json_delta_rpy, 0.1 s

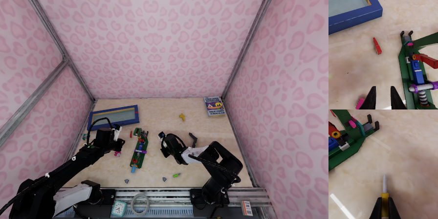R 286 -61 30, 55 45 -70, 63 -77 0, 10. L 284 200 97, 58 -29 -76, -29 -95 14, 22. Camera -114 -80 884, 64 1 -77, 0 -100 -2

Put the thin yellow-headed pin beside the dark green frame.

{"right": {"position": {"x": 0.6, "y": 0.3, "z": 0.0}, "grip": 0.00}, "left": {"grip": 0.22}}
